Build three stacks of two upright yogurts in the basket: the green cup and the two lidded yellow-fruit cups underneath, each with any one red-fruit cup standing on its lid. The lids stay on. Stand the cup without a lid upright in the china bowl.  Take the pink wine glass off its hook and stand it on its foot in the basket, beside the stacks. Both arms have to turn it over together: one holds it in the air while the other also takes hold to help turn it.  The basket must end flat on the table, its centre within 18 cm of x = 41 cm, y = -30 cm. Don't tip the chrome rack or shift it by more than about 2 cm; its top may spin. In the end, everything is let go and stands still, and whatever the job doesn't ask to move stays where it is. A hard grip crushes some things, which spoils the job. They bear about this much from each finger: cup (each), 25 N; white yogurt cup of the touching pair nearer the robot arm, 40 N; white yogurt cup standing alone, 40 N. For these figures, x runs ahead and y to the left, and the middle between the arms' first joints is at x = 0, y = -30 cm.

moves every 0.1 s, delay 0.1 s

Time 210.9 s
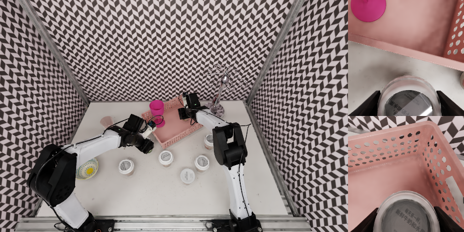C550 R518684412479572566595499531070 L465685357530589535575501434072

hold
R500499499500500500514
R500499499500500500513
R500499499500500500508
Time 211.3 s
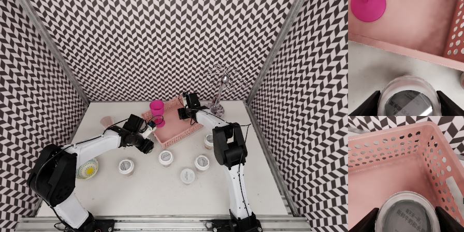C550 R518684413479572566595499531083 L465685357530589535575501434072

hold
hold
hold
hold
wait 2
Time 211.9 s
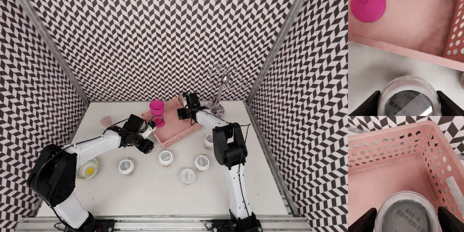C550 R518684412479572566595499531083 L465685357530589535575501434072

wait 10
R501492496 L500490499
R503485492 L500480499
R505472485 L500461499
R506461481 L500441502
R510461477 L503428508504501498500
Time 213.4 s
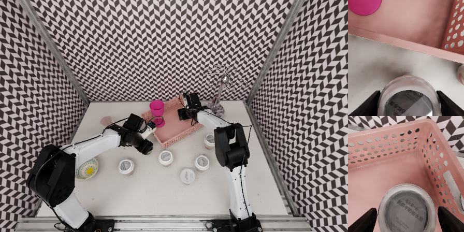C550 R519679408479573565595499531083 L464682354528591529575498433072

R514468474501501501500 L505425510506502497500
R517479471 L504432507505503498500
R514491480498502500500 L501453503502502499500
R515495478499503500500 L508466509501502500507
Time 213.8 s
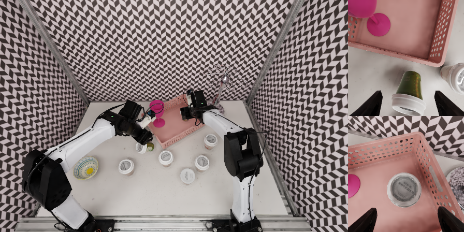C550 R524669400480572567596499530083 L466662357532589533573499431069

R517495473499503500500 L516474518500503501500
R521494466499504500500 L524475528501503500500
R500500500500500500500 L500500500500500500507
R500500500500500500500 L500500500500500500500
